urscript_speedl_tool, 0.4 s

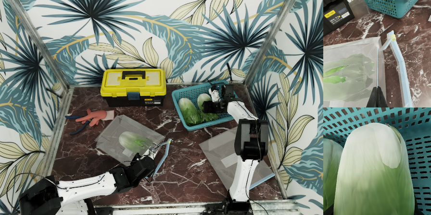R 264 931 624, -34 82 46, 94 29 18, 73. L -47 879 325, 31 61 73, 83 20 -52, 1. Camera 996, 0 83 56, 100 -1 0

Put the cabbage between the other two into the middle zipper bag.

speedl(in_tool([0.074, -0.073, -0.167, 0.01, -0.01, 0.01]), a=5) # right
rq_move(73) # right
speedl(in_tool([0.000, 0.000, 0.000, 0.00, 0.00, 0.00]), a=5) # left
rq_move(255) # left
